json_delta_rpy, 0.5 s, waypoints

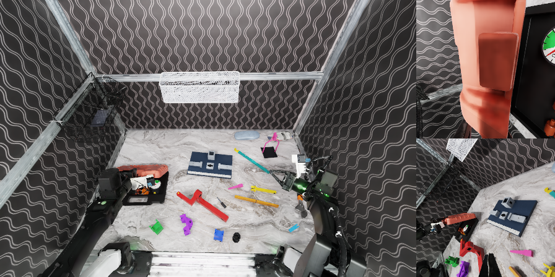R 300 -286 221, 62 77 -16, 45 -52 -72, 0. L 321 318 168, 85 1 -52, -52 -2 -85, 26. Camera -82 -44 870, 66 4 -75, 3 -100 -3

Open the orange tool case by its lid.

{"right": {"position": {"x": -0.1, "y": 0.1, "z": -0.1}, "rotation": {"roll": 0.0, "pitch": 0.1, "yaw": 0.0}}, "left": {"position": {"x": 18.5, "y": 15.2, "z": 25.3}, "rotation": {"roll": 0.9, "pitch": 0.5, "yaw": 0.8}}}
